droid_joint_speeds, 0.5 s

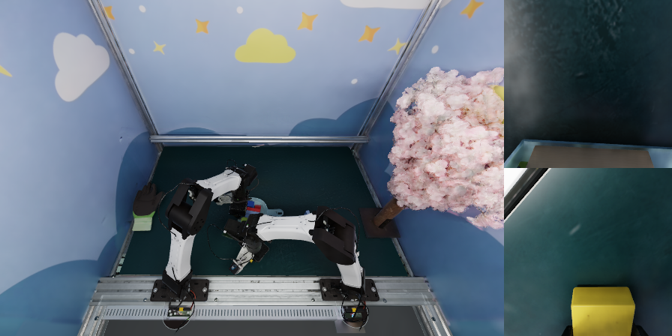R joints 70 115 81 -54 1 -68, 125 40 19, -1 -2 -100, 68 73 -2, 28. L joints -32 117 85 -58 1 -115, 316 99 34, -1 0 -100, 99 -14 -1, 80. Camera -135 56 869, 64 -1 -77, 0 -100 1

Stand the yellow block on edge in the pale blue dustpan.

[0.01, -0.43, -0.22, 0.14, 0.21, 0.06, 0.81, 0.00, -0.08, 0.20, -0.29, 0.00, 0.00, 0.18]
